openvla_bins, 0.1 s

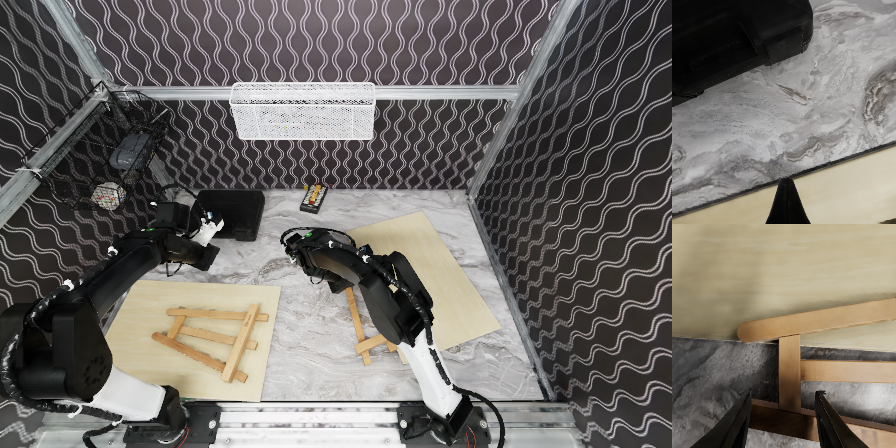R 42 151 839, 52 28 80, 38 77 -52, 47. L -350 91 813, 12 22 97, 92 34 -19, 0. Camera 800, 0 -63 -78

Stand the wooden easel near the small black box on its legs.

130 129 131 128 129 128 130 138 139 114 133 138 145 0
